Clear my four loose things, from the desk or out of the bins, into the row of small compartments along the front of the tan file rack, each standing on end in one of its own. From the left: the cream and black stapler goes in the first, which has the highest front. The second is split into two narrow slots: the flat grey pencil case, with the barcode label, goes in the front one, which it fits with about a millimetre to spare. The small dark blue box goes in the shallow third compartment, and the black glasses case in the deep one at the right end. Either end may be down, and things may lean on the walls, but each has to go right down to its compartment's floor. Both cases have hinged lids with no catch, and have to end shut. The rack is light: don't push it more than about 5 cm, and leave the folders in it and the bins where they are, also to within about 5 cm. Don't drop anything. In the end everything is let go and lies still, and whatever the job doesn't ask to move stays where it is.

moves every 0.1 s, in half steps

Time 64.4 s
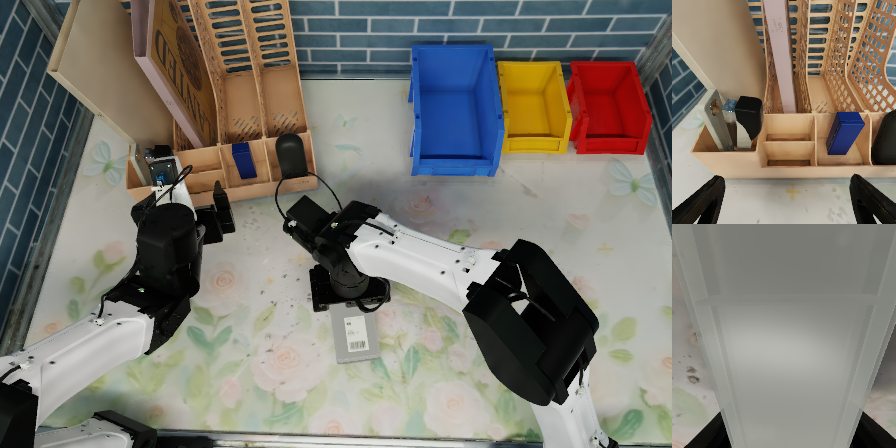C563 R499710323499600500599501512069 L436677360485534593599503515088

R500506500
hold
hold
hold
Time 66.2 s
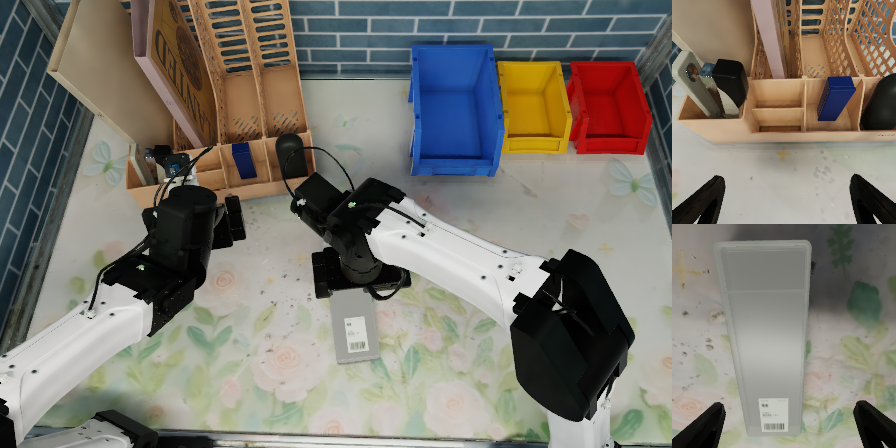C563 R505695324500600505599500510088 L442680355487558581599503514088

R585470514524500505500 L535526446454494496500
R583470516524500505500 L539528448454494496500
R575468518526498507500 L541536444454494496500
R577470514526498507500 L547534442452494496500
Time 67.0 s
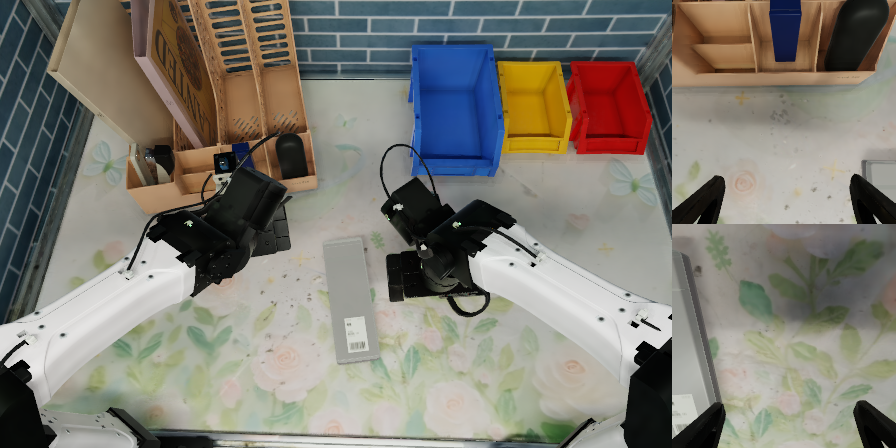C563 R530692324500598517600499506088 L459684346491581558599501513088

R562476507518498503500 L544520456466496500500
R559474509520498503500 L538522454464496500500
R562478507520498503500 L542524452462496502500
R580480502520498503500 L560526453460498500500
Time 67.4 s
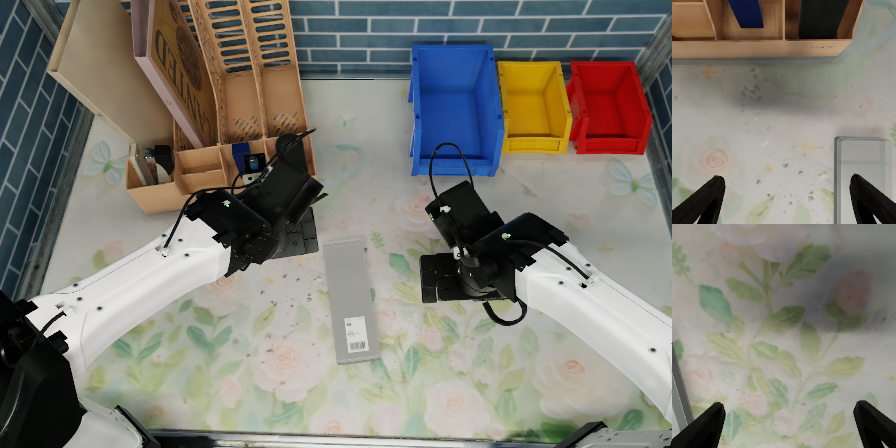C563 R544691323501597524600499501088 L472687342495590544599499512088

R558480505518498503500 L542522456468498502500
R554478507520496503500 L532524454466498504500
R556480507520494503500 L530522454464498504500
R576482504522498505500 L544522458462498502500
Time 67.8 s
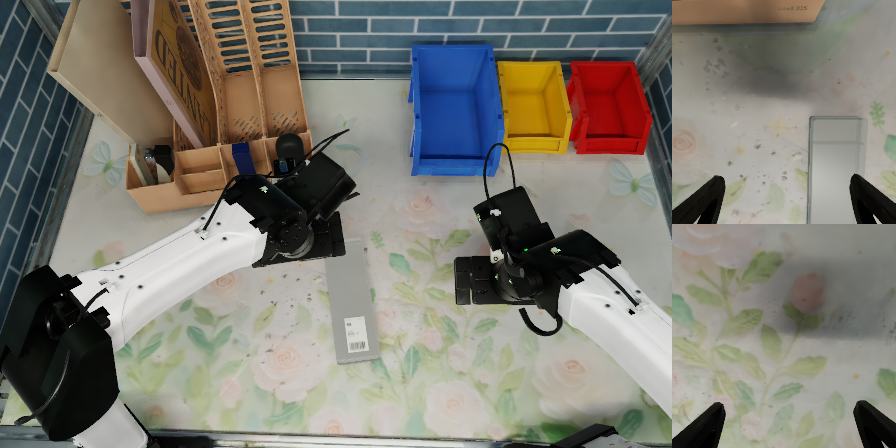C563 R556690322502595530600498498088 L481689339499595532599498511088

R582478506522500505500 L544528456460500504500
R570480506522498505500 L534526452460500504500
R559484509520496503500 L522522457464498506500
R544488508518494503500 L512518457466498506500
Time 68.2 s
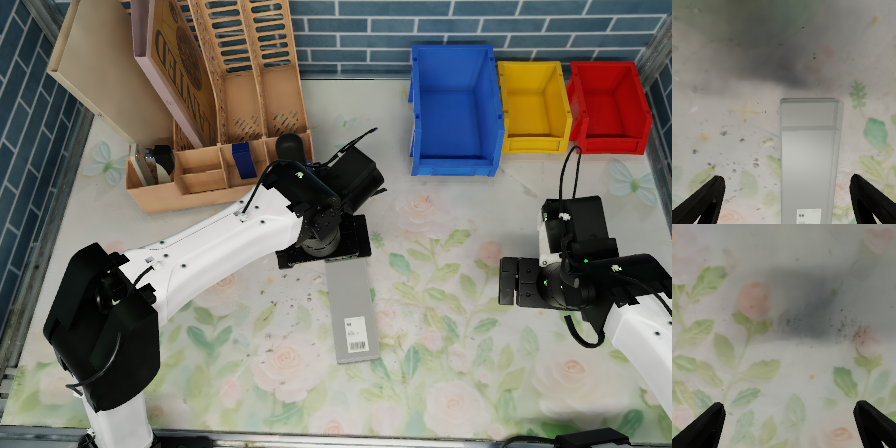C563 R570689322504593536600499490088 L491693336502598519599496510088

R525486511514492503500 L502514462474498507500
R507486512512490503500 L502516462470500508500
R495484512512490503500 L502516464468500508500
R493486510512490503500 L506516466468500508500
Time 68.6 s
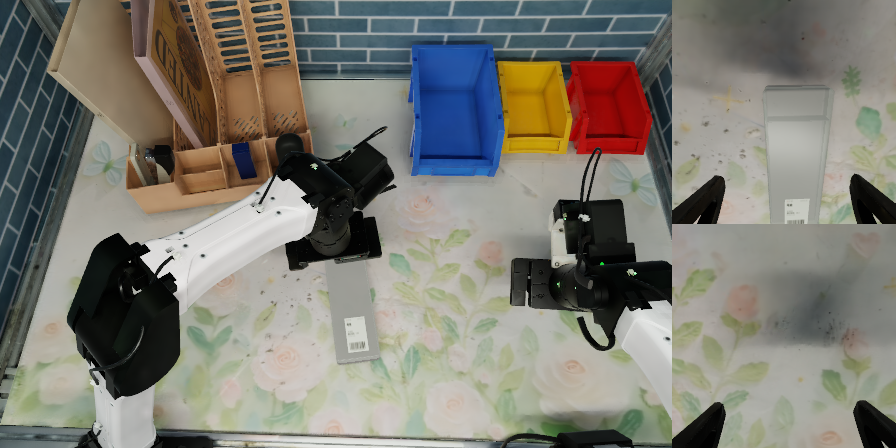C563 R573689322504593537600499491088 L495694335504599509599495510088

R495486510510492501500 L500518466468500508500
R494486508510494501500 L492514464470500508500
R494486508510494503500 L490512468470500508500
R496488508510496503500 L493512472470500508500
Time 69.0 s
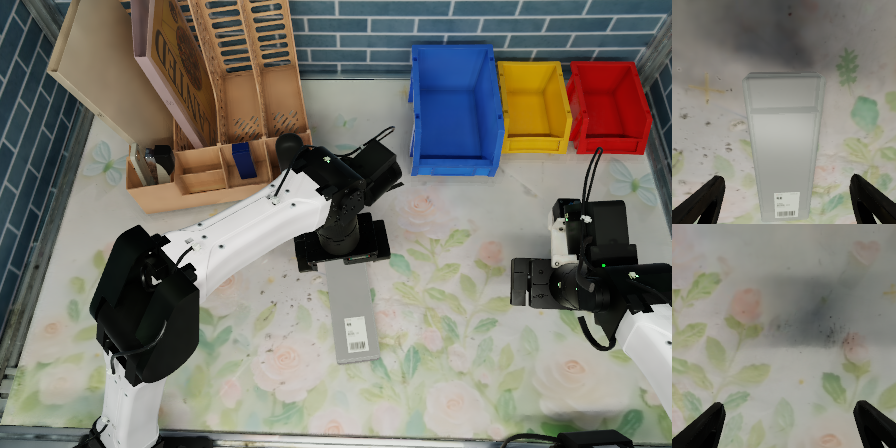C563 R572688322503592540600500494088 L498696333506600500599494510088

R496492506506498502500 L493512476468500508500
R498498502 L485512479472500509500
L477508477477500511500
L473504473481500511500
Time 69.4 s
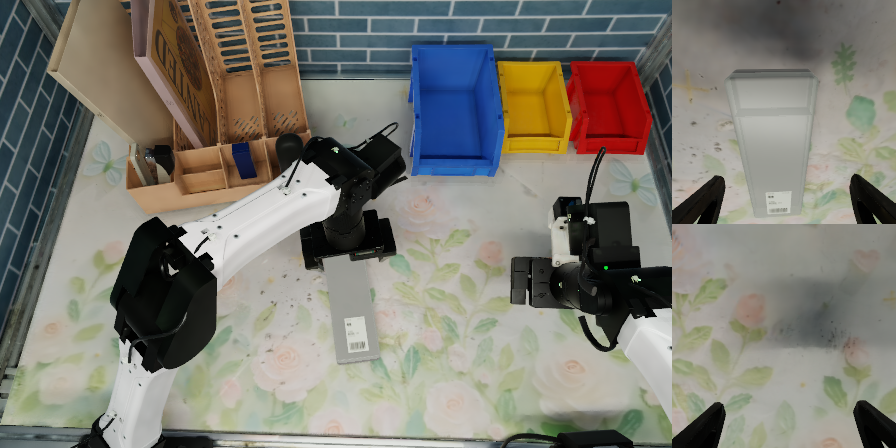C563 R572687323502591542600500494088 L500697333506600493599494511088

L475500475485502511500
L475502477487502511500
L475502481489502511500
L475504483491500510500
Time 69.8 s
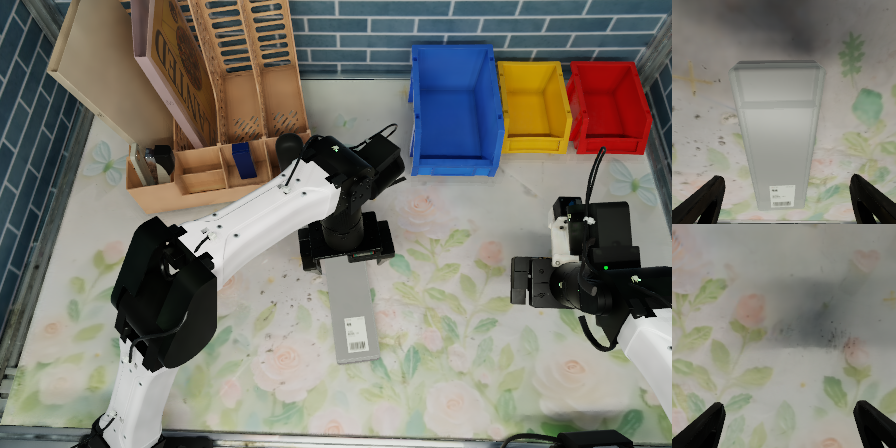C563 R572687323502591542600500494088 L499697331505599489599496511088

L481504487492500508500
L488502491494500506500
L494502494
hold
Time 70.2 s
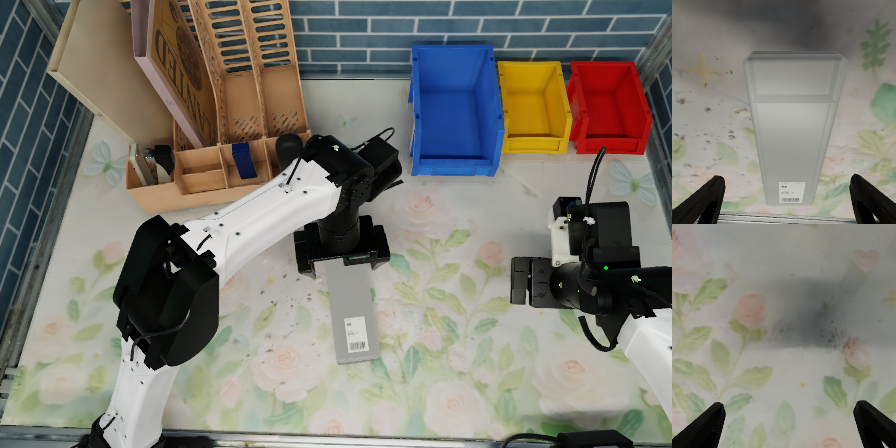C563 R572687323502591542600500494088 L497698330502599486599500511088

hold
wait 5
L510518507504504498500
L519534511504506496500
L523542511506506496500
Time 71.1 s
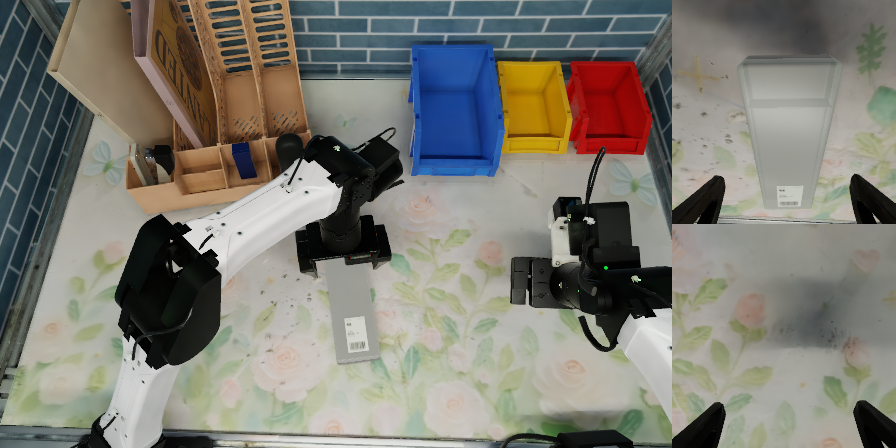C563 R572687323502591542600500494088 L498699331502599487600499510088

L516548505502506498500
L510548497
L504544494
L502536492
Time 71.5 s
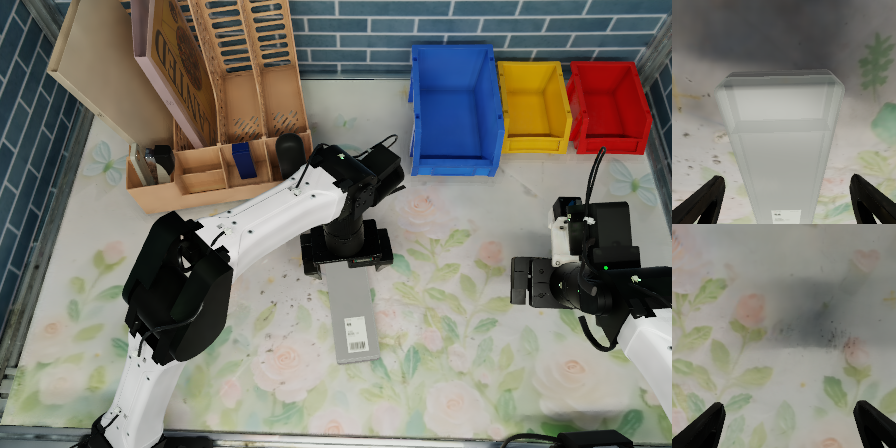C563 R572687323502591542600500494088 L499705332503599487600498509088

L502532494
L500528494500500500500
L498530492
L496532490496500504500
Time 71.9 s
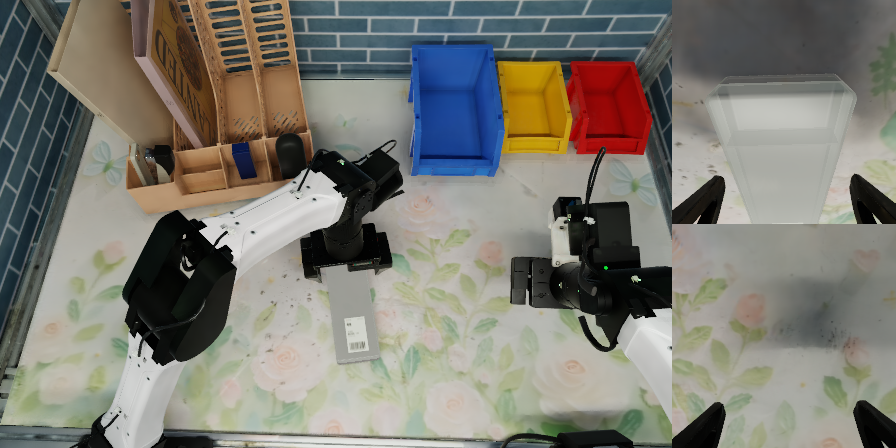C563 R572687323502591542600500494088 L499707331503599488600498509088

L496530492
L498526492
L498520492
L500514492
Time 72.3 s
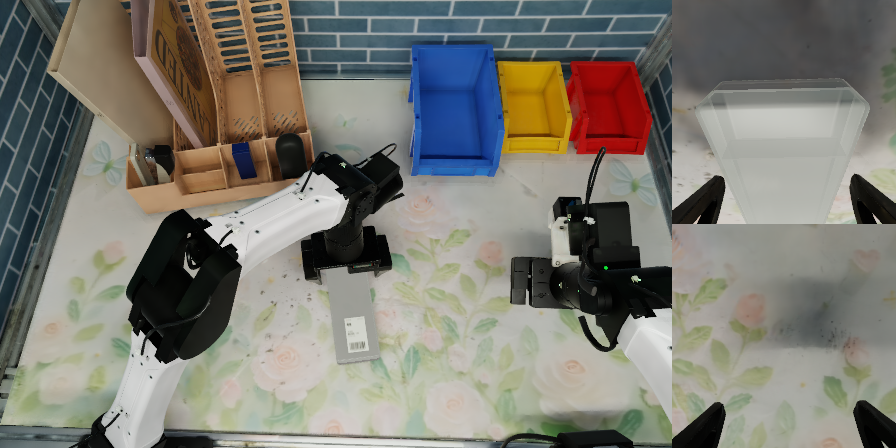C563 R572687323502591542600500494088 L499709331502599487600499509088

L498514492
L498512492
L498512492
L498510492
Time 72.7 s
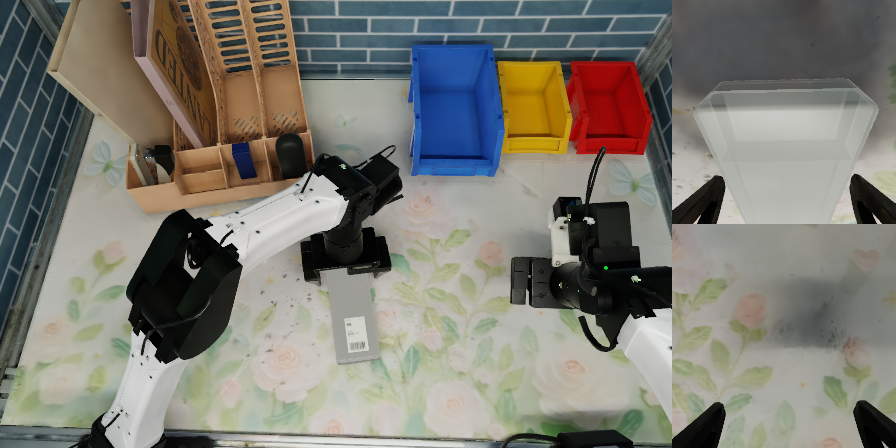C563 R572687323502591542600500494088 L498710331502599487600499509088

L498508496
L500504498
hold
hold
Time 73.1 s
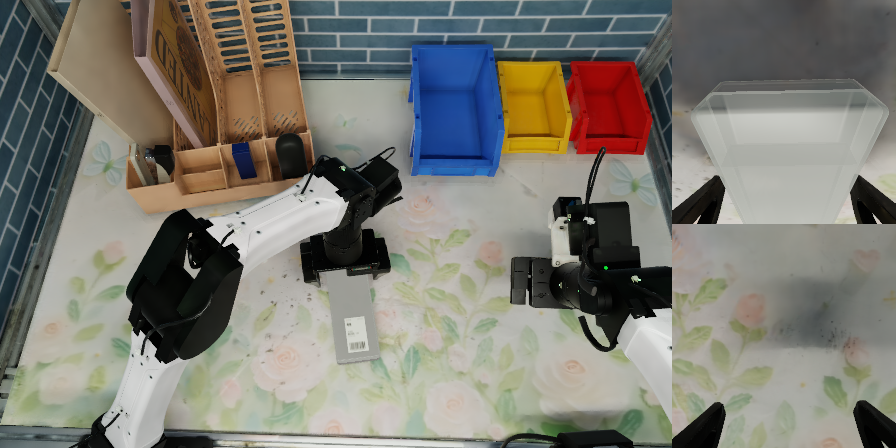C563 R572687323502591542600500494088 L498711331502599486600500509088

hold
L502502498500500500494
L502504498500500500494
L502504498500500500489
L502502500500500500489
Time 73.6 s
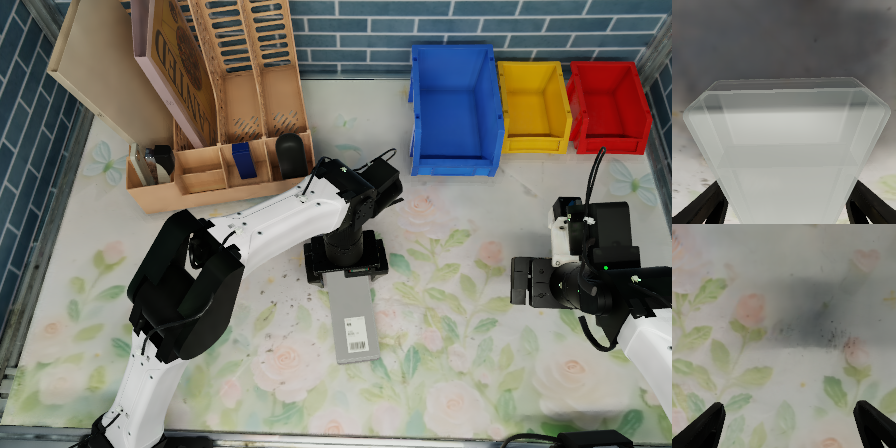C563 R572687323502591542600500494088 L498711330502599486600500509077

L500502500500500500489
L500500500500500500489
L500500500500500500489
L500500500500500500489
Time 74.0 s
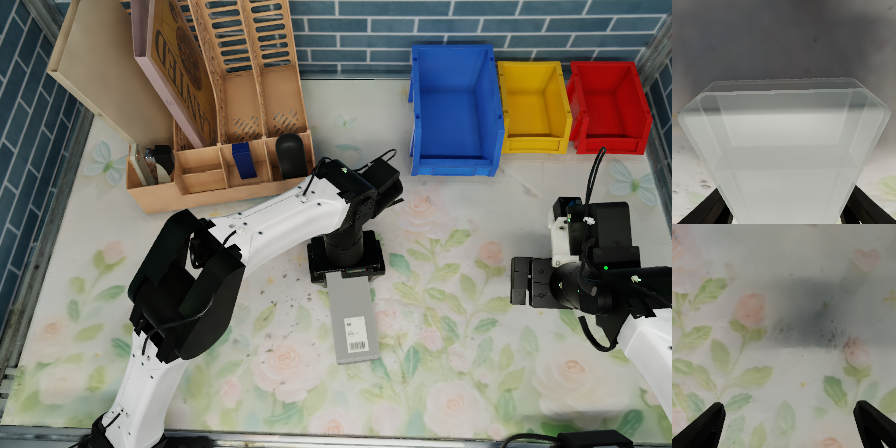C563 R572687323502591542600500494088 L498711330502599486600500508069

L500500500500500500494
L500500500500500500494
L500500500500500500494
L500500500500500500504
L493470510516498503500
L485440519532496508500
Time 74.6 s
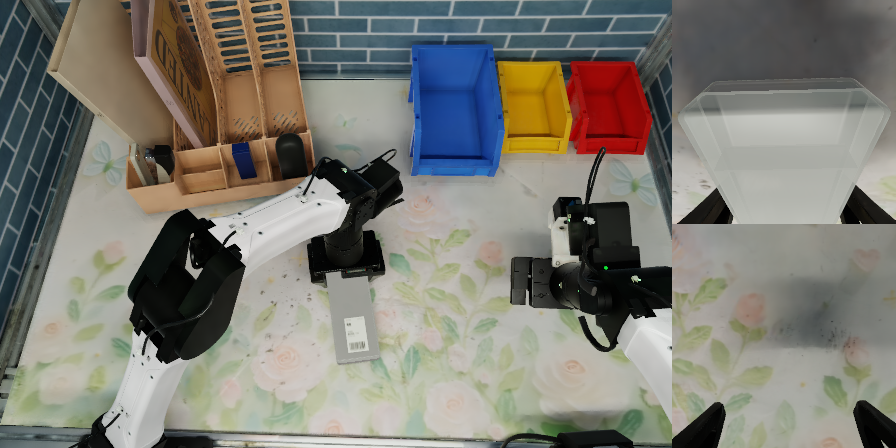C563 R572687323502591542600500494088 L498711330501599487600500509069

L475410527549496510500
L468380536563496509500
L458364546568496505500
L453360554570496502500
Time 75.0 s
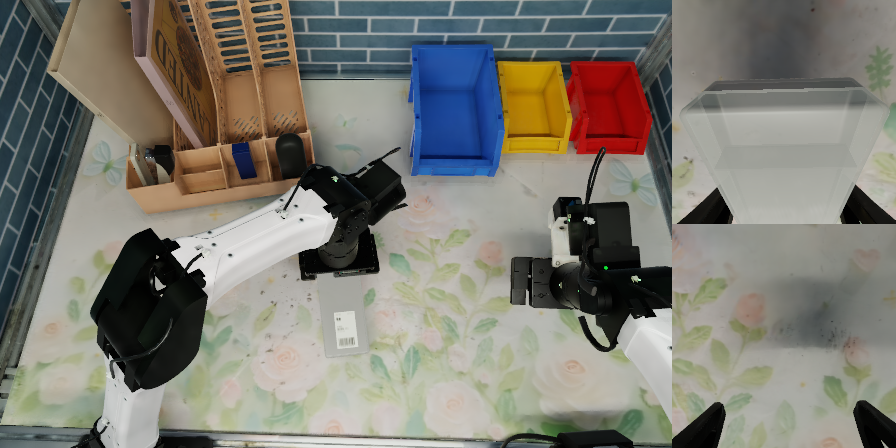C563 R572687323502591542600500494088 L493699332496599511600503508069

L443368561570496502500
L437378561570496504500
L429386562570496504500
L425386564570498504500
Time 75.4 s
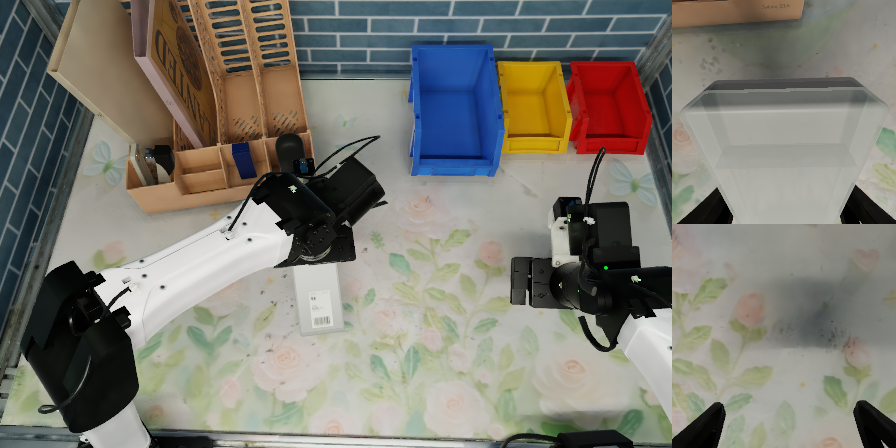C563 R572687323502591542600500494088 L484685338493592538599504509069

L423384568572498504500
L422382574574498502500
L420390574574498502500
L421394570572498502500
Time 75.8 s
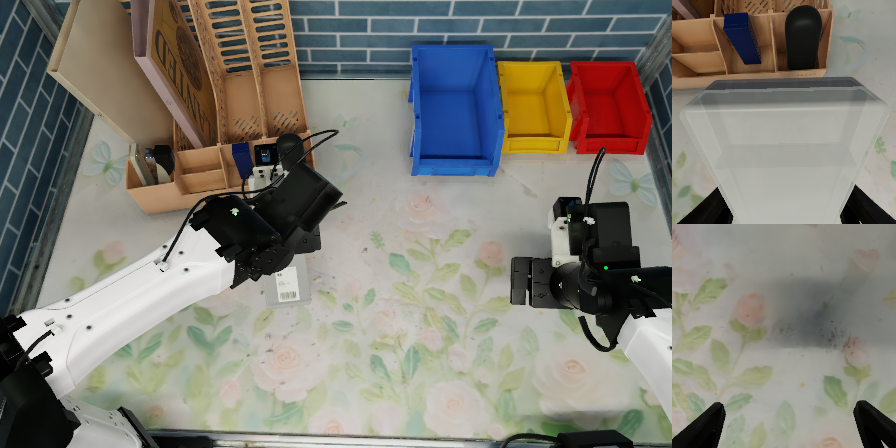C563 R572687323502591542600500494088 L471676344490578561599505510069

L443406559562498501500
L443406559562496499500
L439408559564496499500
L446418549554496497500
